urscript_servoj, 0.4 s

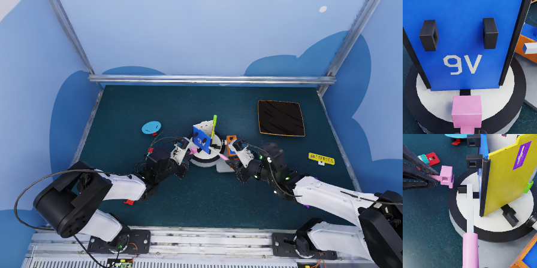R joints 37 71 24 16 -17 -7, 260 -65 123, 51 70 -49, 79 -61 -5, 11. L joints -35 86 19 41 5 4, 298 86 89, 70 -58 -43, -65 -76 -2, 9. Camera -123 27 847, 57 2 -82, 2 -100 0
servoj([0.6385, 1.2400, 0.4232, 0.2789, -0.2884, -0.1182]) # right
rq_move(224) # right
servoj([-0.6053, 1.4929, 0.3340, 0.7100, 0.0788, 0.0656]) # left
rq_move(229) # left

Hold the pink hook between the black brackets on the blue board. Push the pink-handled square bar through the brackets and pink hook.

servoj([0.6437, 1.2405, 0.4369, 0.2923, -0.2725, -0.1180]) # right
rq_move(255) # right
servoj([-0.6145, 1.5231, 0.3136, 0.9331, 0.0676, 0.0345]) # left
rq_move(255) # left
